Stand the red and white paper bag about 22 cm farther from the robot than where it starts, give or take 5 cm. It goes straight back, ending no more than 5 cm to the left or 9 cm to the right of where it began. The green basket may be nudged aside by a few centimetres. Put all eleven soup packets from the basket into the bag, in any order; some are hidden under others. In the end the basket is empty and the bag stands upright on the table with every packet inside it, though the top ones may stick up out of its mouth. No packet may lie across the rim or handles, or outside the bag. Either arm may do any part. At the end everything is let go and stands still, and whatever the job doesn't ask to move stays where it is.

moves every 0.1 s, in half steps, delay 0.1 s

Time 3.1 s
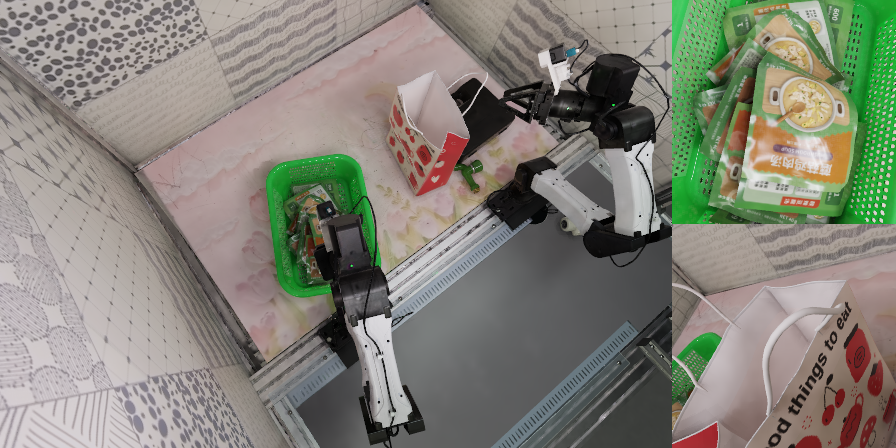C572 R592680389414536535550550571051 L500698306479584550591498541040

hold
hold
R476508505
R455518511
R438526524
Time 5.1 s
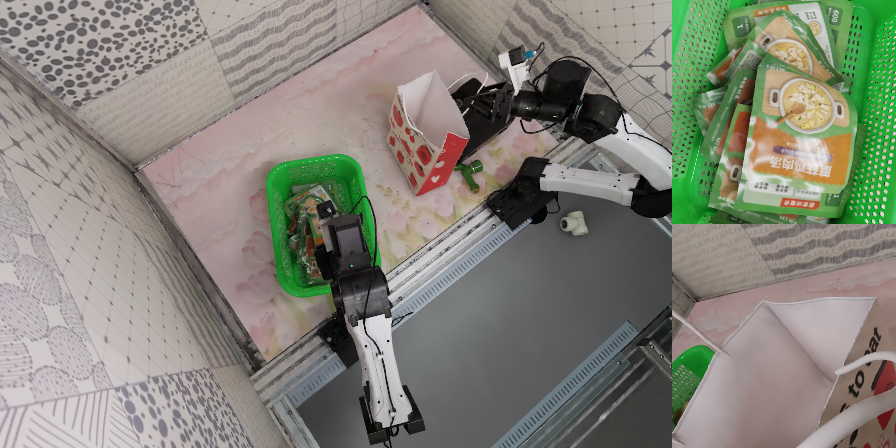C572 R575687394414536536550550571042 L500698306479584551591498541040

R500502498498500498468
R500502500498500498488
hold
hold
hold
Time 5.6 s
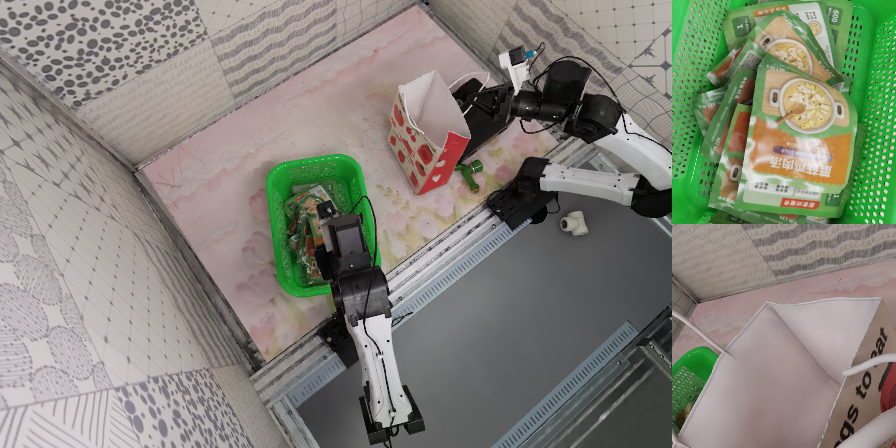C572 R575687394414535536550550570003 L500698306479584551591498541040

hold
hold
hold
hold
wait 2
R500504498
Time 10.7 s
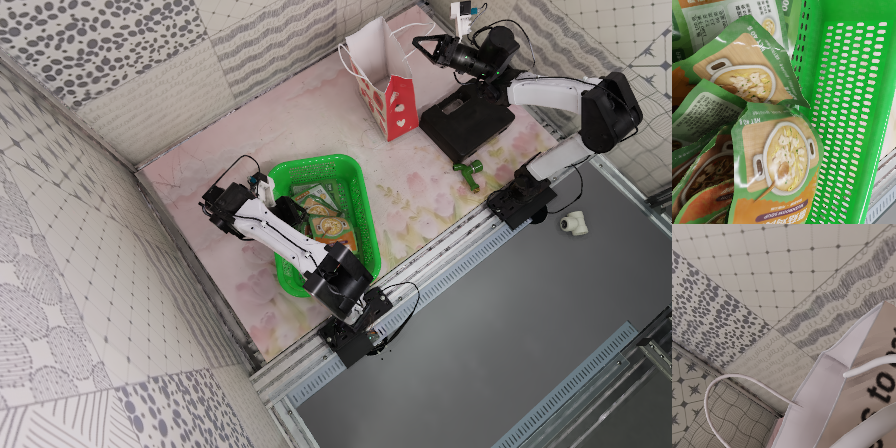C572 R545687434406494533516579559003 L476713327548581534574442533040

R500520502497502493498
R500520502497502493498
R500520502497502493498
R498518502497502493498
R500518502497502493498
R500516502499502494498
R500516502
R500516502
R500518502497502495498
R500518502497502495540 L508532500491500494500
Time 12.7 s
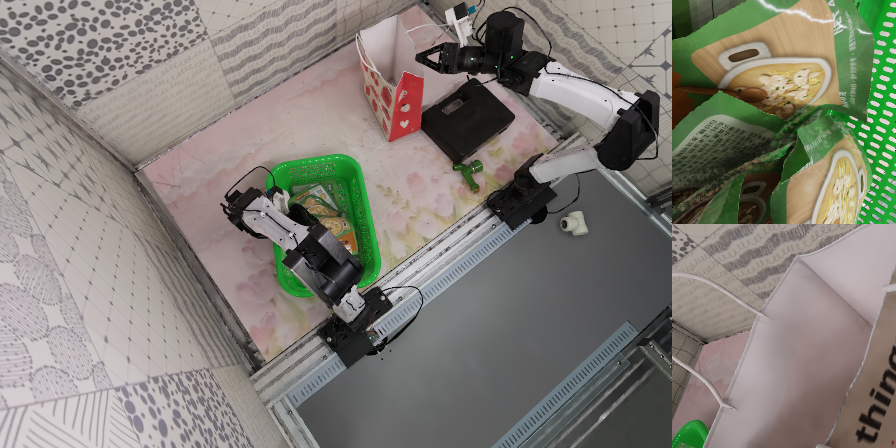C572 R549692426413538531549563560045 L483735328557579522568440543040

R485476476506510422500 L508506510
R490468479510512424500 L505498505
R492464480512512425500 L505496505
R501462484511514439500 L505496503
R509462488510514451500 L505496503
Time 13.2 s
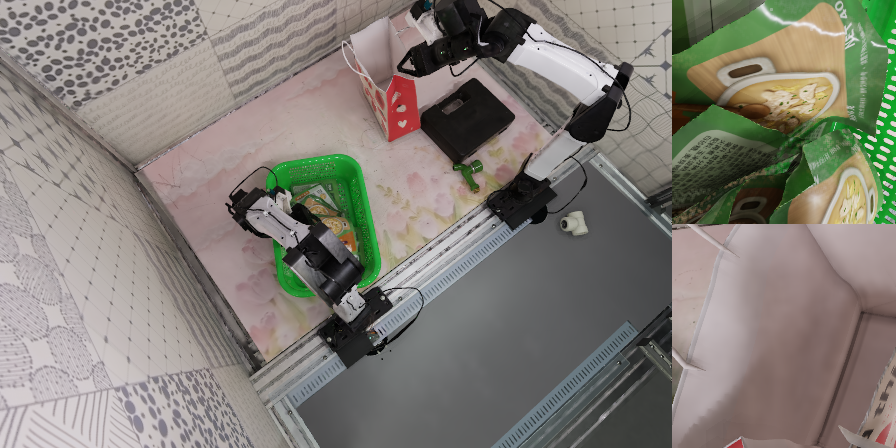C572 R541692420445578530572526564045 L484737329556580522568440543040

R516462491508516461500 L503496503
R510454492509514467500 L502496502
R507454495509514486500 L500496502
R511460496507512497500 L500496502
R515460497507514508500 L500496502
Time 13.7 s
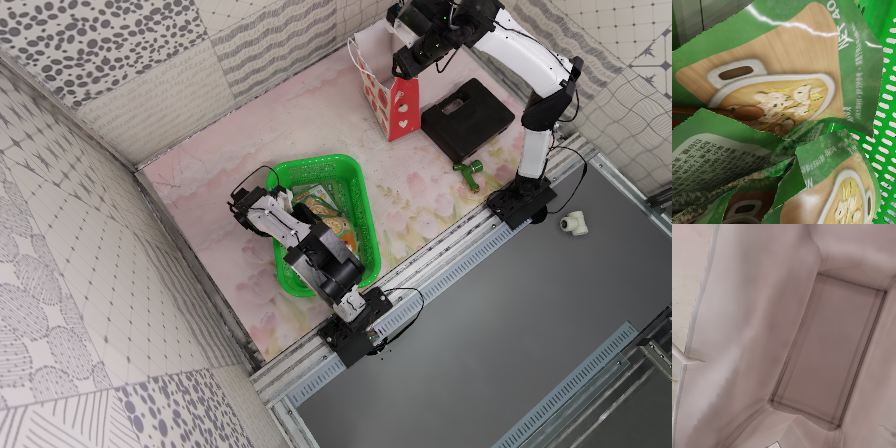C572 R541692418473591532576500565045 L485737329556580522568440543040

R501450504508514518500
R489446506510512522500
R484446507509512526500
R483450505507510524500
R487464503506508520500
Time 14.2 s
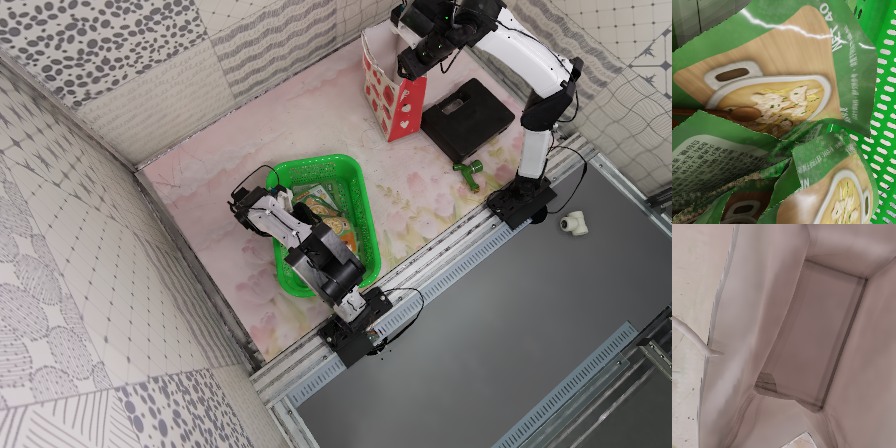C572 R544691418476591534578497563045 L485736329556580522569441542040

R491470502505506515500
R496478501504504511500
R500486500501502506500
R502492500
hold
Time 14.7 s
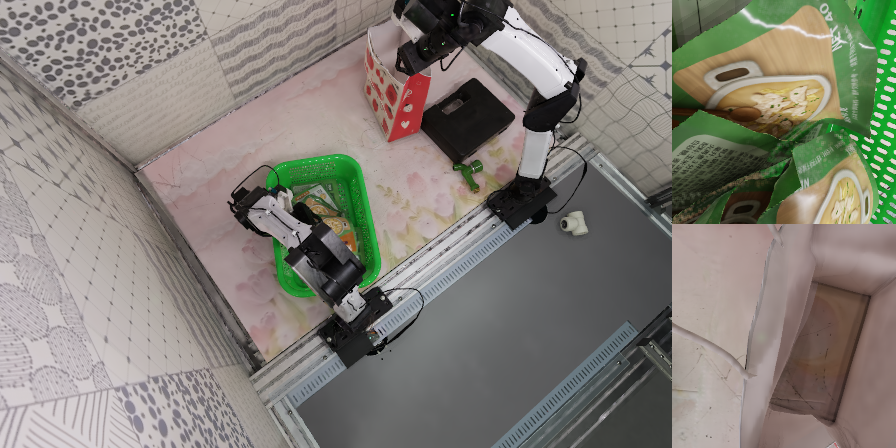C572 R542687418470588537580502560045 L485736329556580522569441542040

hold
L498500498500500500460
L497502497500500500460
L497502497500500500482
L489510494497500503495
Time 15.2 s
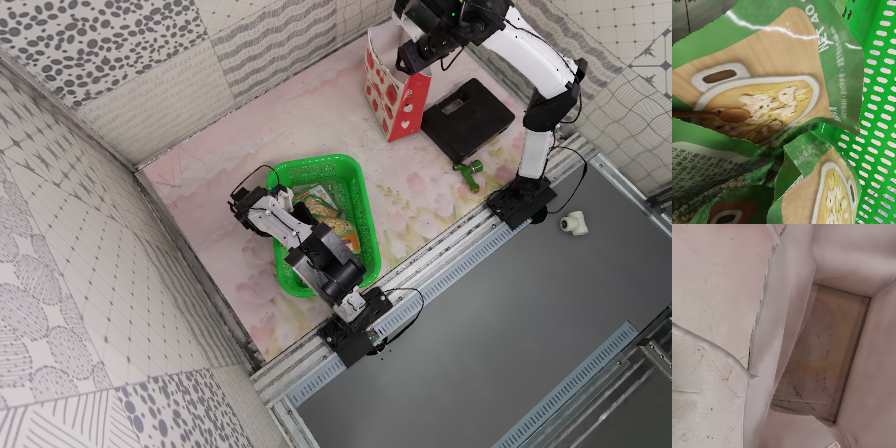C572 R542687418470588537580502560045 L485736330557579523567439542006

L493500496502498492495
R502504498 L494488501504494480500
R500504498 L501478506505494477496
R500504498 L504472509505494477496
R500504498 L503450507513498486497
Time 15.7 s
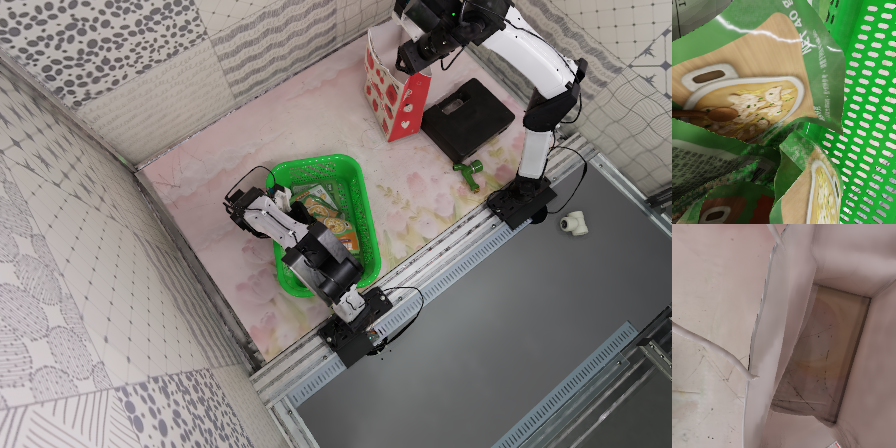C572 R542686418470588537580502560045 L485733331561575526563434542004

L497430503519500496497
L488408499528500504498
L482390496536500512498
L483382494540500513499
L485382493540502513499
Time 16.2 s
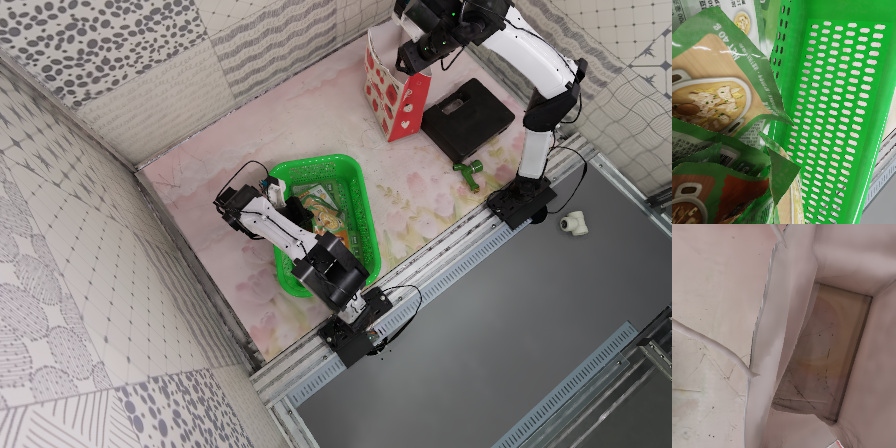C572 R542687418470588537580503560045 L482721331557573537566432533002

L495420495528502504499
L503454497517502497499
L507480497509502494499
L504488499506500493499
L502490500505500495499
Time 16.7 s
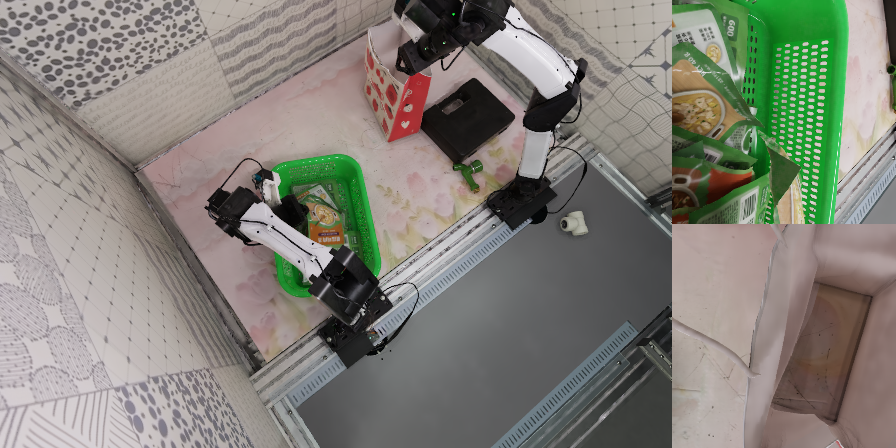C572 R542687418470588537580502560045 L481710330554571545570432524002

L500492502505500495499
L499494504
L497496503
hold
L498504502
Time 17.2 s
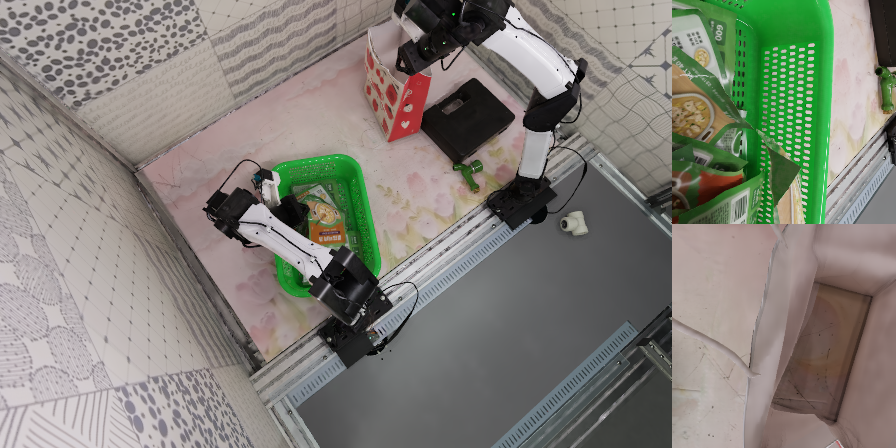C572 R542687418470588537580502560045 L481708330555569547569430522001

L498504500
L498504500
hold
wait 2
R479484483488504520495 L481472541505478497499
R458466467475508542495 L462444582510458492499
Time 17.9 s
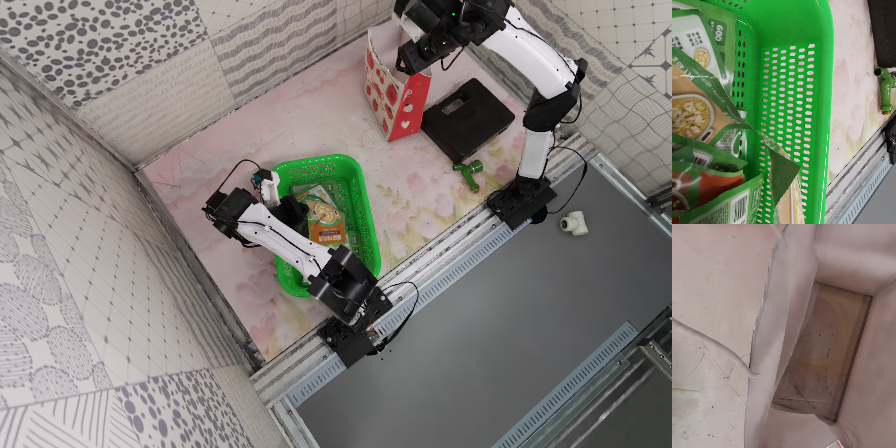C572 R542687418469588536580503560044 L481708330555568548568430522001

R441442453462508562500 L456410613515446485499
R432420445456510574500 L462392629521444476499
R432396436450506579500 L480378625522450464499
R433386433448504581500 L490368616524454456499
R440376428443498578500 L504356605525464450499
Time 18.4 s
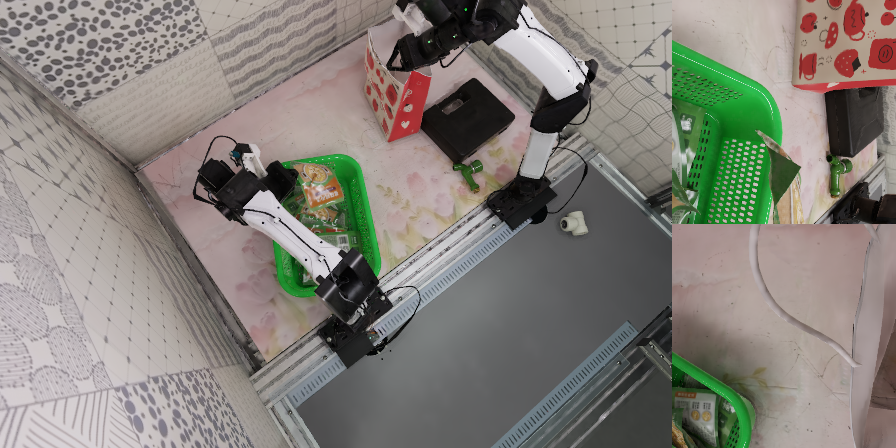C572 R532679408444581519575540552041 L476692348545559567552421533001

R446372425439494577500 L515348595528470447499
R460360420438486573500 L530342582526482444499
R469352414438480571500 L538336571525490442499
R489340408438472569500 L553330556524498444499
R504336403437464566500 L564332546522506445499
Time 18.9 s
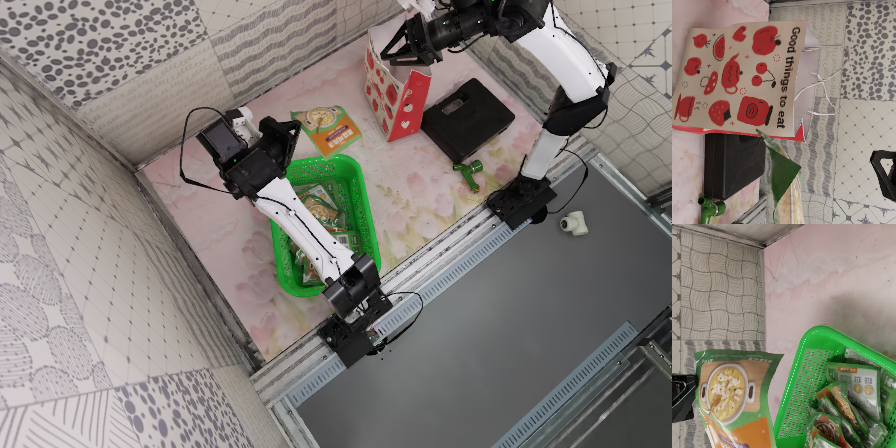C572 R524659394416554492549581531041 L481666362549534580519406528001

R507374428455470550500 L549380529516506463499
R504412454473480533500 L529416516512504480499
R499450477488488520500 L511450506510500492499
R496470489494494511500 L505466505510500500499
R497476493496496509500 L505472505511500504499
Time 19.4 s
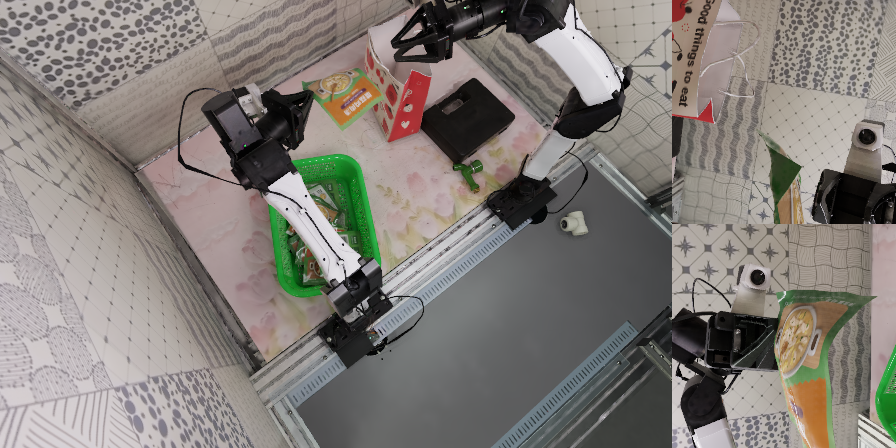C572 R525643383409531472528595516041 L487651367556520580498403525001

R497478495498496510500 L505474505513500507499
R497480497500498508500 L505476503511500506499
R498486500501498506500 L504480501509500508499
R500492502 L504486499507500506499
R500496502 L503488497505500505499
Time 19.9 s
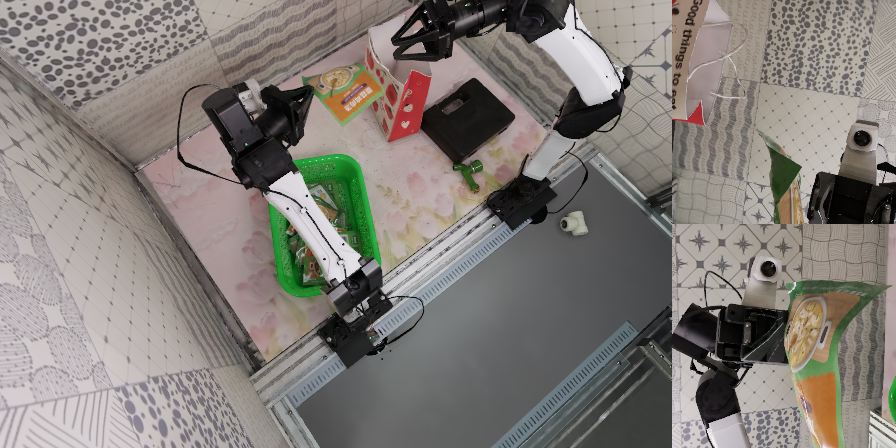C572 R524640382409527470524596514041 L487650368556518581498403523001

L503492497505500505499
hold
hold
L498504502
L498506502
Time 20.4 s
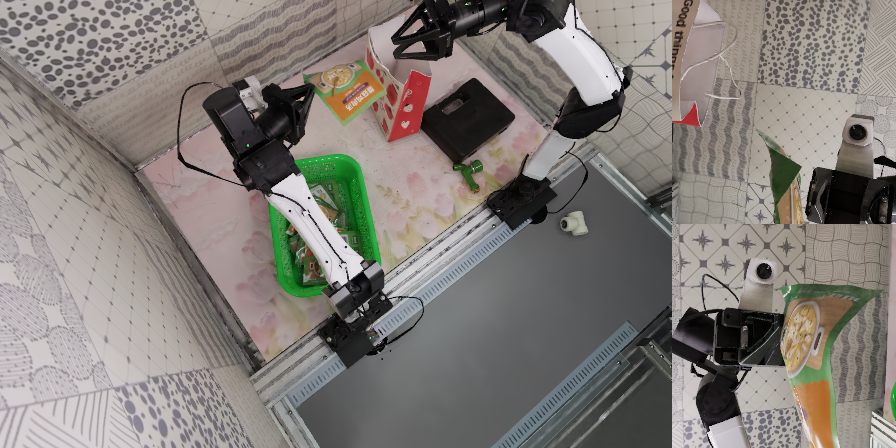C572 R524640383409527470523596515041 L487648367556516581500402520001

L498506502
L498506502
L498506502
L498506502
L498506502
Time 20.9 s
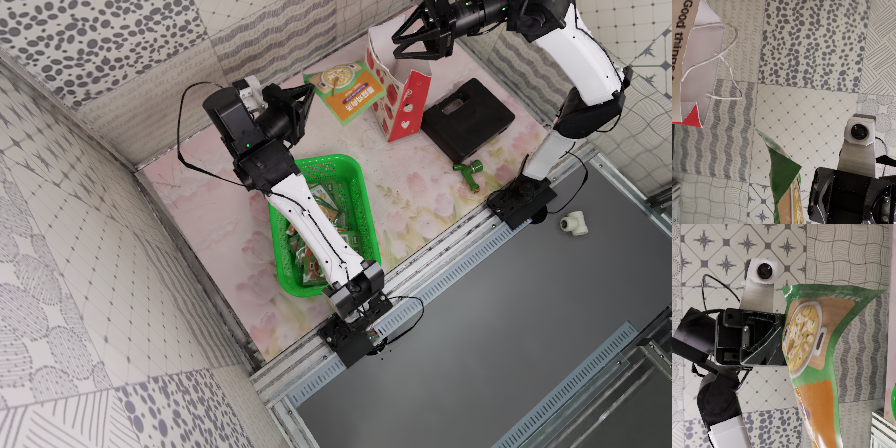C572 R524640383408527470523596515041 L487648367556516581501402519001

L498504502
R481508502482502500500 L500496502494498489499
R462514504465502501500 L500488502490498481499
R444520502459502500500 L502478502489496475499
R440516495463502500500 L502470500488498471499
R439510491475500503500 L502474502492498478499
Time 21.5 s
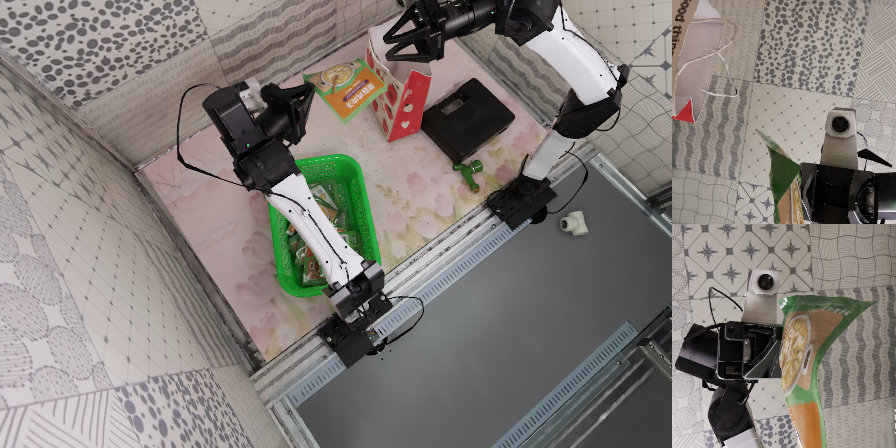C572 R519641384408522469523597500041 L487647367556516581492403524001

R441512481483500503500 L502478500497500485499
R443516482490500500500 L500486502500500492499
R448516485494502499500 L502488502
R463510492 L502490500
R478502495 L502492500
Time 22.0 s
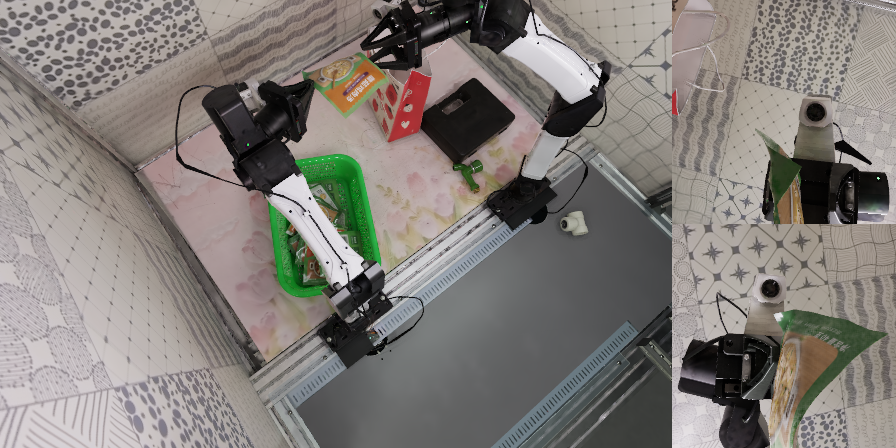C572 R510644381408520465524597493041 L487645367556514582487404526001

R490496498 L502492500
R493494496 L502494500
R493496496 L502496500
R493498496
R493500496
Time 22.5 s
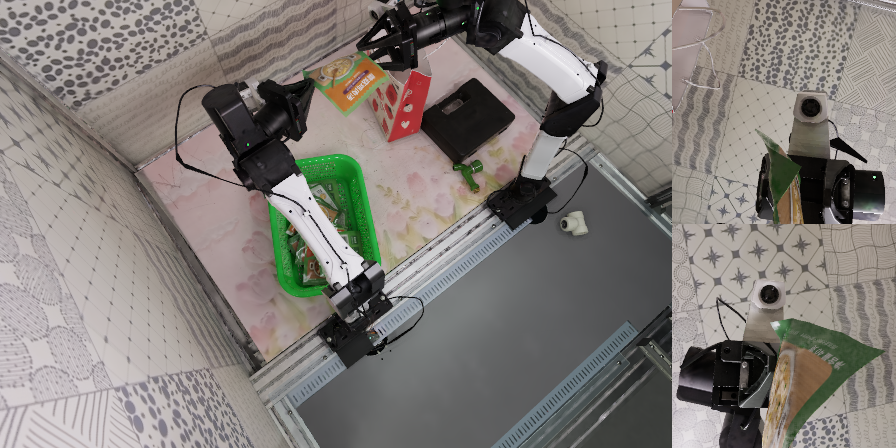C572 R509644381408520466523597493041 L487644367557513581486404526001

R494502499
R496504501
R498504502
hold
hold
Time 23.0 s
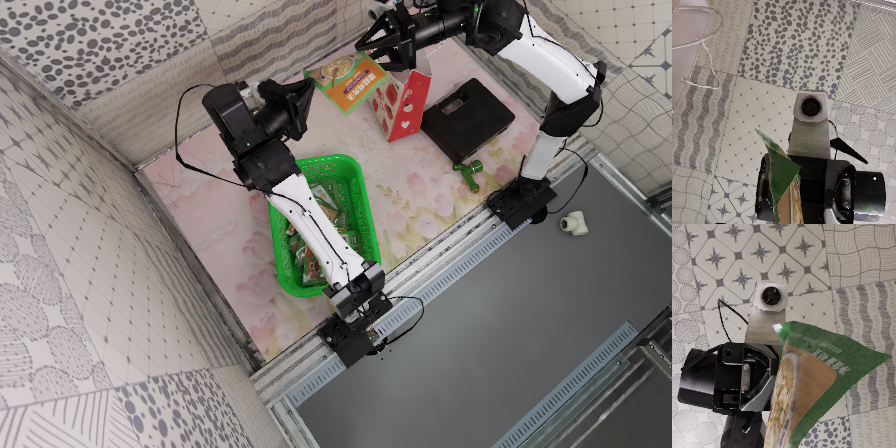C572 R508643380408519467523597493041 L488644367557513581486404525001

R498502500498500500460
R498502500498500500460
R498504500500500500483
R500504500498500500495
R500504500498500500495
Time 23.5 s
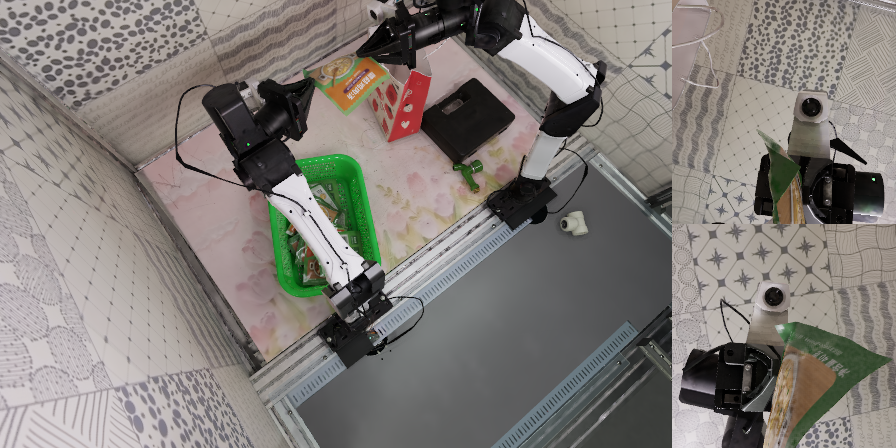C572 R508643381407519467522597493006 L488644367557513581485405526001

R500504500
R500506500
R500504498
R502504498
R502504498
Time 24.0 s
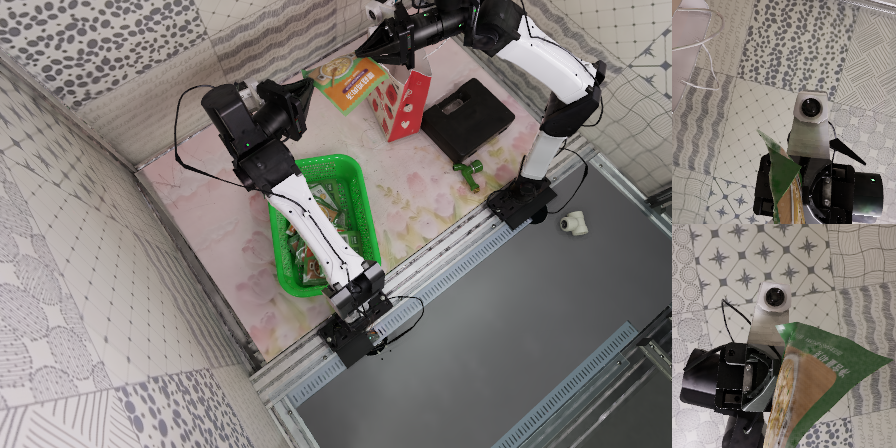C572 R508643381407518467521597493006 L487644367556513582485405526001

R502504498
R502504498
R502504498
R502502498
hold
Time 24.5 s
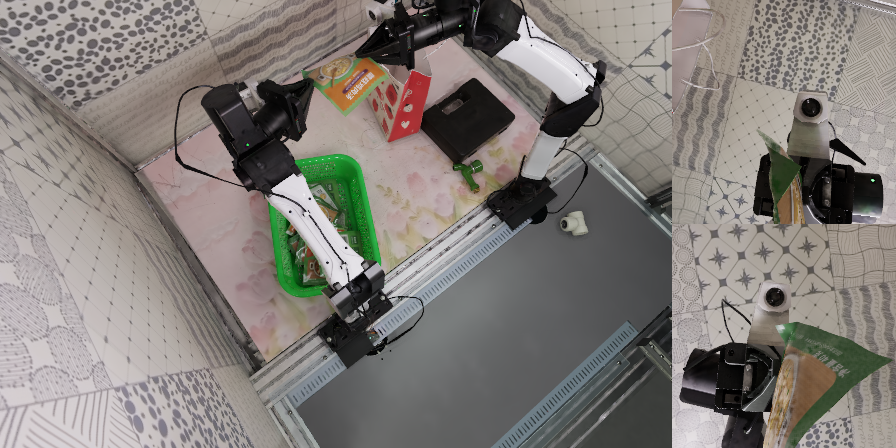C572 R508643381407518467521597493006 L487644367556513582485405526001

L477498464502500502540
L451496430501500504540
R528498524523506487496 L425540421499492524529
R550490552547512479496 L405596429493482542500
R568490576570518480496 L421658440484484554500
R575514591580522478496 L427684441478486563500
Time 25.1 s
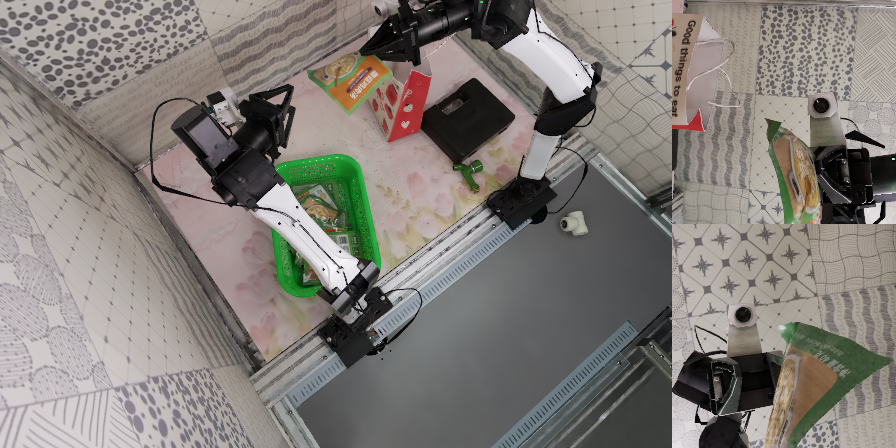C572 R511641383408526472527596500005 L478646357550518585506402517043

R569550598582526468496 L437692429474494572500
R562554601585528467496 L451678412475502581500
R555542606585526465496 L471664394474514584500
R554534610586528463496 L486660383472524582500
R554526614586528463496 L502658374470536575500
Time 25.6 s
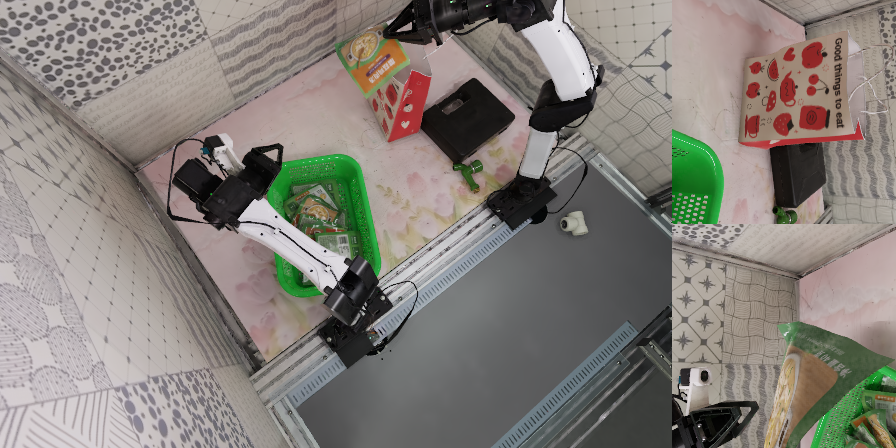C572 R523648400413549504547581535005 L468678345536546581549416525043

R547538618584530459496 L516656366467546569500
R544544620580528450496 L534648360467556558500
R544524622578526449496 L549640355466564552500
R537514626579524453496 L570626353469572540500
R527536633578526449496 L584614354471578533500
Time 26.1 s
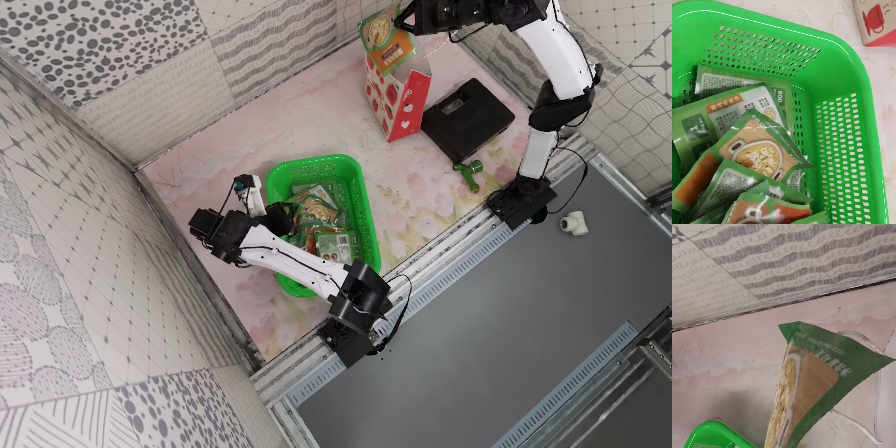C572 R531658420433562541572543554005 L470705325533570563586450511043

R517536602558520459496 L568574390476556515500
R520508572540514474496 L549540424483532505500
R513460544529508498496 L530514453487512495500
R506456530521504507496 L528508463486500489500
R505462524517502508496 L529506467485494485500
